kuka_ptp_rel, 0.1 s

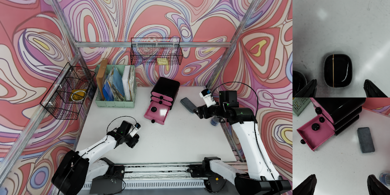R joints 1 63 76 -63 -14 -16, 276 -259 292, 63 26 -73, 38 -93 0, 73. L joints -30 66 26 -23 8 14, 203 157 39, 32 -35 -88, -72 -70 2, 68. Camera -127 67 881, 64 -1 -77, -1 -100 0

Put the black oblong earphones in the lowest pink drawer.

R: GRIP(73.5)
L: PTP_REL {A1 -0.06, A2 1.15, A3 -0.59, A4 1.86, A5 -0.20, A6 -0.20}
L: GRIP(68.4)
